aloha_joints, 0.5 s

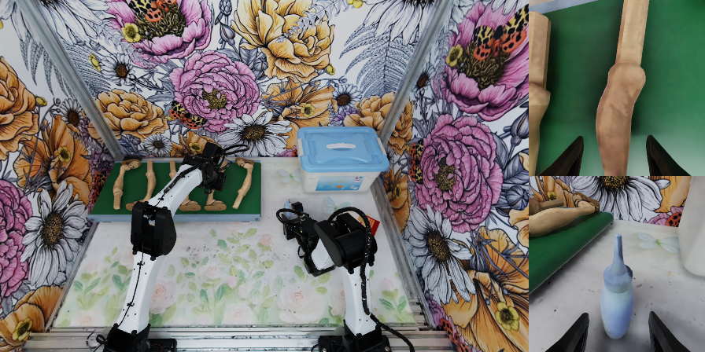R joints 18 125 35 75 0 0, 440 -152 30, 92 31 -25, 33 -94 1, 54. L joints -18 144 132 -55 -10 -6, 559 150 71, 43 4 -90, -15 -98 -11, 58. Camera -104 -49 901, 65 -1 -76, -1 -100 0
[-0.313, 2.511, 2.308, -0.956, -0.175, -0.112, 0.61, 0.319, 2.179, 0.608, 1.310, 0.004, 0.002, 0.57]

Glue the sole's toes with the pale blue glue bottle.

[-0.358, 2.060, 1.782, -0.837, -0.204, -0.168, 0.66, 0.319, 1.685, 0.373, 1.080, 0.003, 0.001, 0.75]
